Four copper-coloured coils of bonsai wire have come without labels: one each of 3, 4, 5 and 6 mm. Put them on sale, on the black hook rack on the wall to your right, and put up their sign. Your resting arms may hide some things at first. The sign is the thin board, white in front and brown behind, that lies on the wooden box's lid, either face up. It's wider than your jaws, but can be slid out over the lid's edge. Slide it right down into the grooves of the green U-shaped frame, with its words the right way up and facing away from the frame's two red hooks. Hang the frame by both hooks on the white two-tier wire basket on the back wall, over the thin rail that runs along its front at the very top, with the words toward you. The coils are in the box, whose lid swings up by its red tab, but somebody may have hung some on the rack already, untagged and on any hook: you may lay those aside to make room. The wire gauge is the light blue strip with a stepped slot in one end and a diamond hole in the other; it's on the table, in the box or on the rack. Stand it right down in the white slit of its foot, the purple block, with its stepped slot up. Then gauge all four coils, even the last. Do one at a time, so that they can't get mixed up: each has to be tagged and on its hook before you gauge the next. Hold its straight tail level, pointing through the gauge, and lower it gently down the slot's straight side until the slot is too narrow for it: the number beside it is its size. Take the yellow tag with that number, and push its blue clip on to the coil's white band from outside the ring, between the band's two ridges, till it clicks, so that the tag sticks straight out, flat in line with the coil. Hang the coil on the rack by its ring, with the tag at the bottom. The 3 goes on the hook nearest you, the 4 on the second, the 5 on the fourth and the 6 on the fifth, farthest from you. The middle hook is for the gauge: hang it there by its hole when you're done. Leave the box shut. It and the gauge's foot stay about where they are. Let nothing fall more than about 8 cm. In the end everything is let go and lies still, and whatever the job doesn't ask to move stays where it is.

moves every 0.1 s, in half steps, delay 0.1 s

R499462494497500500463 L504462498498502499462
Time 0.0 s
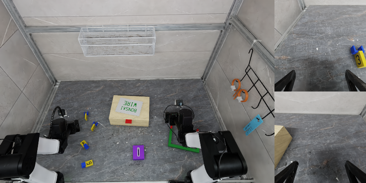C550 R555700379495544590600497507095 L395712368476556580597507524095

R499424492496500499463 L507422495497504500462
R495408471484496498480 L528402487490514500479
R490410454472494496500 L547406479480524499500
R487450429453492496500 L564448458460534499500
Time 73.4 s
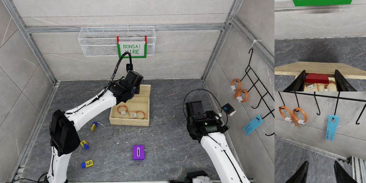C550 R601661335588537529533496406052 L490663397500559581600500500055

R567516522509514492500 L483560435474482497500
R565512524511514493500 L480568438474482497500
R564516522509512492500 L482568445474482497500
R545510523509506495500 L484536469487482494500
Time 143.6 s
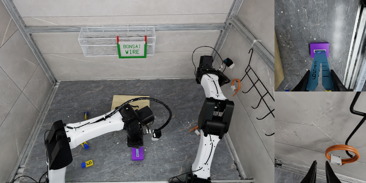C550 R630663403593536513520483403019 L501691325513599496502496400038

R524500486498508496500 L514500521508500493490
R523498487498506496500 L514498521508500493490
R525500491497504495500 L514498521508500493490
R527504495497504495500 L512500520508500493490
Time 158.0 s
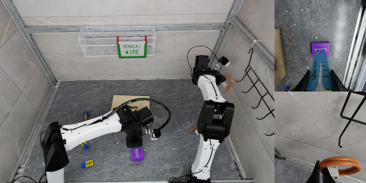C550 R621657401592534521529481406007 L500689324514599501505500400038

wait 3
L502506501499500502490
L500510500
L501514498498500503490
L501520498496500505490
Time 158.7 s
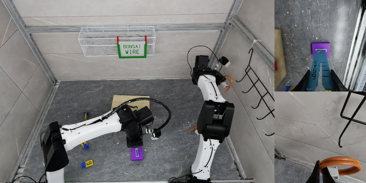C550 R621657401592534521529481406007 L500689325515599501505500400038

L501524498495500506490
L500528500495500506490
L500532500494500508490
L500538497493500509490
L500536497493500509490
L501532496494500508490
L500526497495500506490
L500524497495500506490
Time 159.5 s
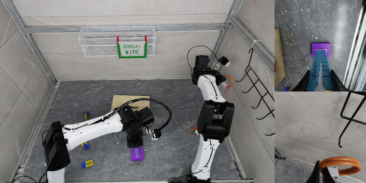C550 R621657401592534521529481406007 L500690325513599500505499400038

L500524497495500506490
L500524497495500506490
L500522497495500506490
L500516497
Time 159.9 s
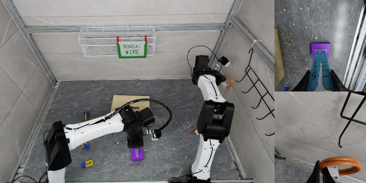C550 R621657401592534521529481406007 L500692325511599499506498400038

L501508498
hold
hold
hold
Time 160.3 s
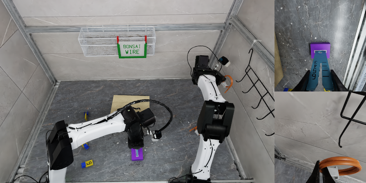C550 R621657401592534521529481406007 L501693325511599498506498400038

L497502498501500498490
L495504496502500494490
L494506498503500492490
L492504497505500491490
L492494497505500491490
L495498496503500492490
